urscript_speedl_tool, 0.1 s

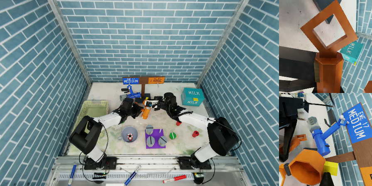R 77 681 505, -71 35 61, 17 -76 63, 0. L 23 761 474, 66 55 50, 35 -82 45, 23. Camera 883, 1 77 64, 100 -1 0

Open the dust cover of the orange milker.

speedl(in_tool([-0.017, -0.001, -0.026, 0.03, -0.02, 0.01]), a=5) # right
rq_move(255) # right
speedl(in_tool([0.005, 0.003, 0.001, 0.00, 0.00, 0.00]), a=5) # left
rq_move(255) # left
